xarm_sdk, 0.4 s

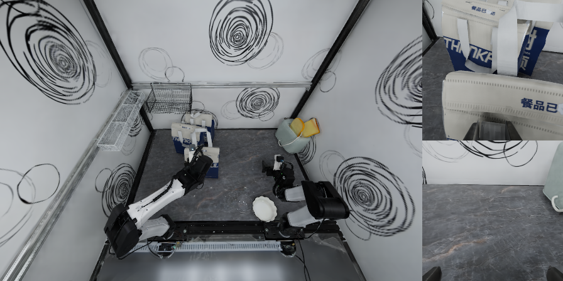R 363 -309 111, 97 3 -25, 3 -100 -1, 92. L 320 170 246, 89 19 -41, 21 -98 1, 23. Camera -104 83 901, 64 -1 -77, -1 -100 0
right.set_servo_cartesian([362.6, -309.4, 110.6, -177.8, -75.6, -0.2])
right.set_gripper_position(850)
left.set_servo_cartesian([320.4, 169.6, 245.7, 178.3, -65.5, 13.8])
left.set_gripper_position(212)

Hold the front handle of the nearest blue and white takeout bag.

left.set_servo_cartesian([318.4, 167.2, 245.4, 178.4, -67.9, 12.6])
left.set_gripper_position(113)
